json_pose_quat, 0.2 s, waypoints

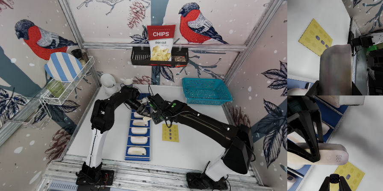R 299 -48 186, 51 13 -85, 48 -86 15, 12. L 328 3 136, -43 -79 -43, -55 -15 82, 38. Camera -102 9 802, 68 4 -73, 3 -100 -3
{"right": {"position": [0.299, -0.048, 0.186], "rotation": [0.005, 0.926, 0.263, 0.273], "gripper": 0.012}, "left": {"position": [0.328, 0.003, 0.136], "rotation": [0.532, 0.759, -0.376, -0.021], "gripper": 0.038}}

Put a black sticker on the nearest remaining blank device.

{"right": {"position": [0.307, -0.050, 0.195], "rotation": [0.010, 0.921, 0.258, 0.293], "gripper": 0.006}, "left": {"position": [0.327, 0.003, 0.137], "rotation": [0.536, 0.756, -0.376, -0.025], "gripper": 0.026}}
